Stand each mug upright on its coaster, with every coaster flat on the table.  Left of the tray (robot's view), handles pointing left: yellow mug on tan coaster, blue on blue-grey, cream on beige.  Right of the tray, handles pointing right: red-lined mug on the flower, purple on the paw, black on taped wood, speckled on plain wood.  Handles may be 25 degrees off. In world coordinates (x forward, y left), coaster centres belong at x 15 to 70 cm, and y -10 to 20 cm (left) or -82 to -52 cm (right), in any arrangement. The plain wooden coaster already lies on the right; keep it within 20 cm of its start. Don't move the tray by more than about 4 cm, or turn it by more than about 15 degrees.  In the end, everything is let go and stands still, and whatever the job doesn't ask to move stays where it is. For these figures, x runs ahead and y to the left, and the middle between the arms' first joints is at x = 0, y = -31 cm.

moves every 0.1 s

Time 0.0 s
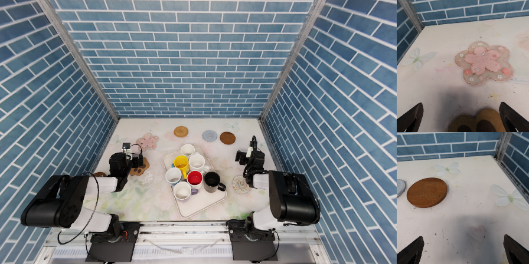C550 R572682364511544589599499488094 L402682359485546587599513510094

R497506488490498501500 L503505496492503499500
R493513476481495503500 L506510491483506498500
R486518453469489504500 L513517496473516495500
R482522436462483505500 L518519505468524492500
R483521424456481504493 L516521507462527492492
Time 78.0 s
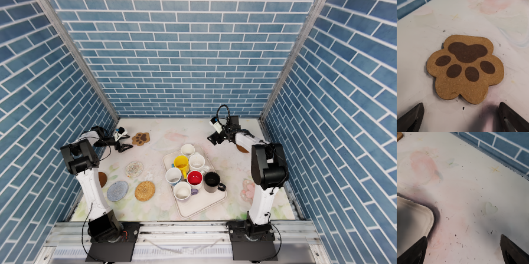C550 R521675390445565552569501572086 L383698392571556542550501413092

L500524497498500504500
L500526496497500504500
L503526499496499504500
L507526502495498504500
L516527504495499505500
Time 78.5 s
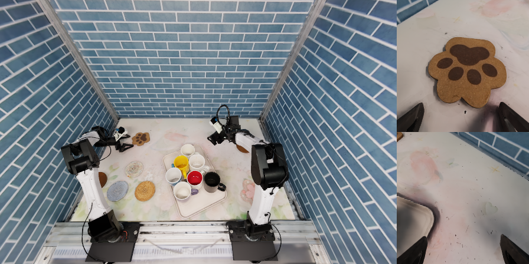C550 R521675390445565552569501572086 L384698394572554543551500414092

L523527504494501505500
L530525500493504506500
L535524495491506506500
L535523493491506506500
L534522493491505506500
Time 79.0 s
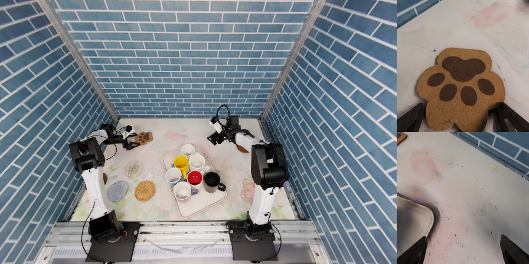C550 R521675390445565552569501572086 L396698397576553538545500411092

L533524493491505506500
L533526493491504506500
L534526494491504506500
L534525494492504506500
L534525494492503506500
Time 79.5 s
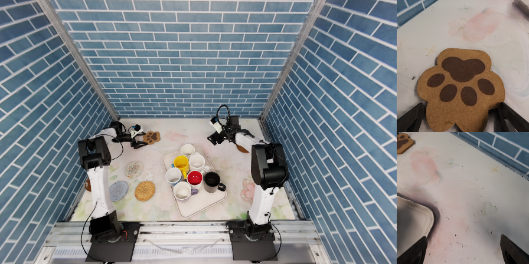C550 R521675390445565552569501572086 L410698399579552532537500407093

L533525494492502506500
L532526494492501506500
L532526494492501507500
L533526494492500508500
L533526494492500508500
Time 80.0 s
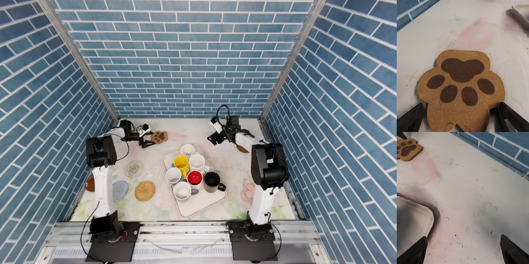C550 R521675390445565552569501572086 L423698400582550528532500405093

L532526493492499509500
L531526494491498509500
L530526493491497509500
L531527494491497509500
L531527493491497509500
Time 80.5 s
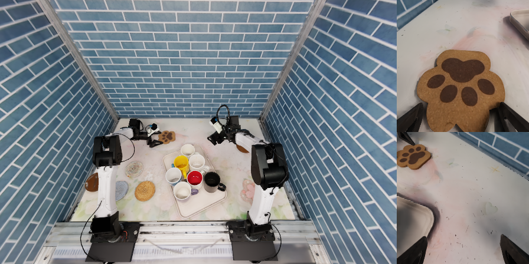C550 R521675390445565552569501572086 L436698401583550526529500404093

L531527493491496509500
L530527492491496509500
L530527492491496509500
L530528492491495509500
L530528491491495509500
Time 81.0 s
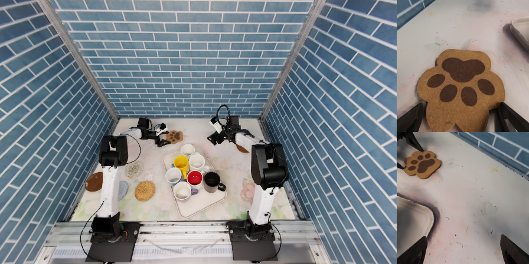C550 R521675390445565552569501572086 L450698402583550524527500404093

L530528491491495509500
L530528491491495509500
L530529491491495509500
L529529492490495509500
L528529493490495508500
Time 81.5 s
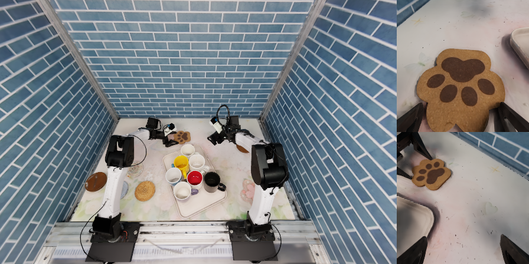C550 R521675390445565552569501572086 L463698401582552522526500403093

L528530494491495508500
L528531494490495507500
L528531494490495507500
L528532494490496507500
L528532493490496507500
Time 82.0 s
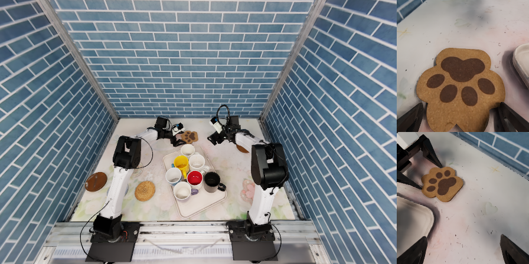C550 R521675390445565552569501572086 L477698402582553521525500403093

L528533492489496507500
L527534490489496507500
L528535489489496507500
L528535487488497507500
L526528491491497506500
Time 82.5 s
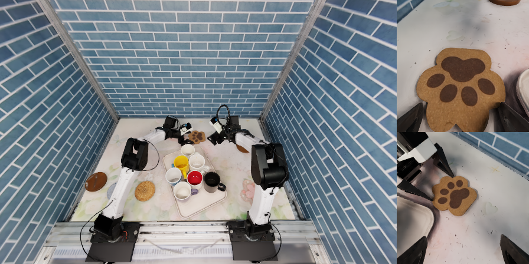C550 R521675390445565552569501572086 L490698402582553519522500402093

L523522496495497504500
L515516499497497503500
L509510504500496502500
L502510503499496503500
L500510501498496504500
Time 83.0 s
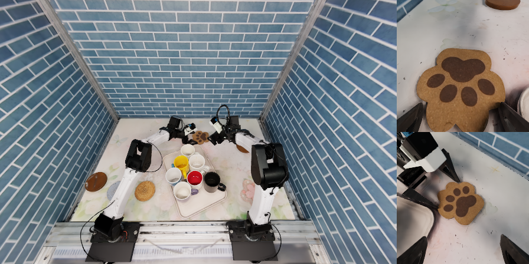C550 R521675390445565552569501572086 L495698402583553518521500402093

L497505499497497504500
L494501497496497503500
L493491499497497503500
L493482501498496503500
L493482500498496503500
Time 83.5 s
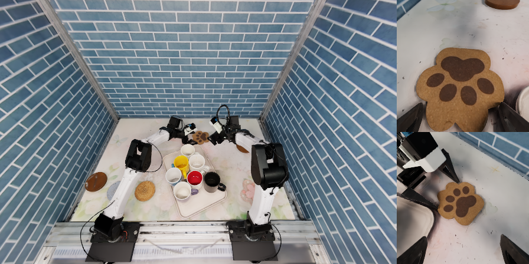C550 R521675390445565552569501572086 L495698402583554517521499402093

L494483501498496503500
L495483503499496502500
L495484504500496502500
L495483504500496502500
L495483504501496502500
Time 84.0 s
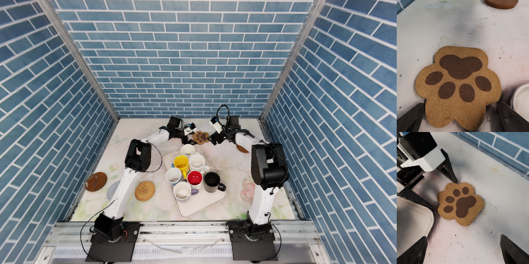C550 R521675390445565552569501572086 L495698401582556516521496402093

L497484505501497501500
L498485506503498500500
L500486506504499499500
L502488505505500499500
L502490504504500499500
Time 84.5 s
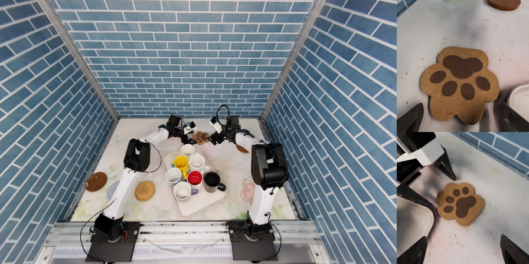C550 R521675390445565552569501572086 L494695401580557517524496403093

L502494503503500499500
L501499503
L500502502
L500503501
L501503500
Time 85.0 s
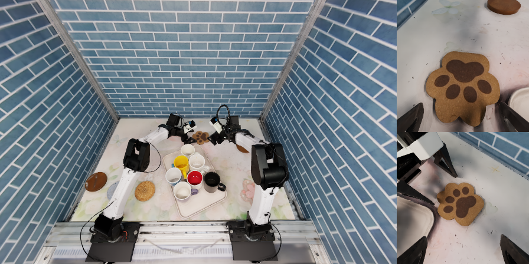C550 R521675390445565552569501572086 L494693402581556519524498403093

L501504499
L500504499
L499504499
L499504499
L500504499
L500504498
L494496498499498501500
L489489498500496501500
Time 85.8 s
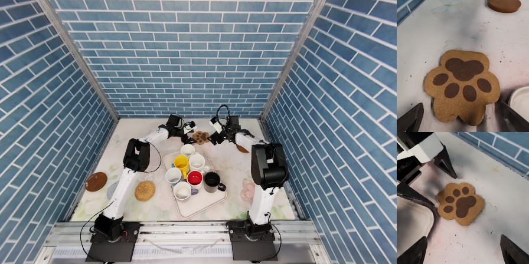C550 R521675390445565552569501572086 L493695401580557518524497403093

R498497500498500500500 L466475500503489502500
R496495499496500499500 L446457506508482502500
R484505513497499498500 L427452502509476503500
R474518527499499497500 L420454500510472503500
R465542528492495492500 L421467487507470503500
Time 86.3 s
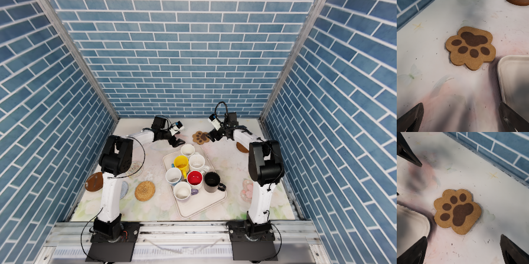C550 R518676396445566551568501573086 L469687393570562536547498412093

R460557520485492488500 L424479478505470503500
R465545522489495490500 L428486470503470502494
R472529523495498494500 L429488466502470502494
R484515516500500497500 L430488463502470502494
R490508514504500499500 L430489460502470502500
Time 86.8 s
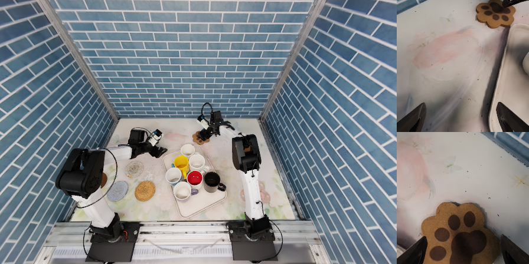C550 R505690406446573541563503578086 L440686373550567555576498435086

R496506505502500499500 L432492456501470502500
R496505503 L434497452500471502500
R497504502 L436501448498472502500
R497503502 L437505444496474502500
R497504501 L439507442495477501494
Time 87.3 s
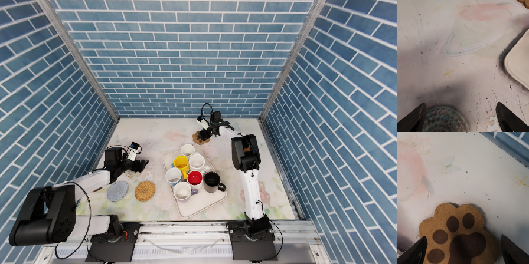C550 R505690406446573542563502578086 L414684349526568568594499466084

R497504501 L442511439493480501494
R497504501 L446513439493484500495
R497505500 L451514439493488498500
R498505500 L453512443496493498500
R499504499 L454511448498496499500
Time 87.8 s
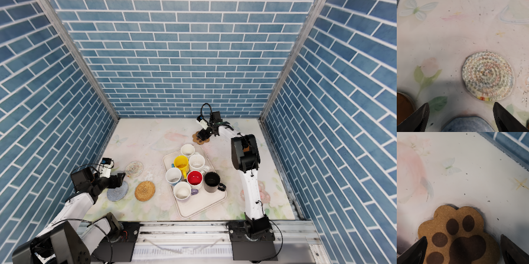C550 R504691407446573543563501578086 L386685327502570572600500497079

R500504499 L451511453500499501500
R501502499 L447510458502501503500
R501502499 L448511466502500503500
R500502499 L447507476502499505500
R500502499 L464506487502498502500
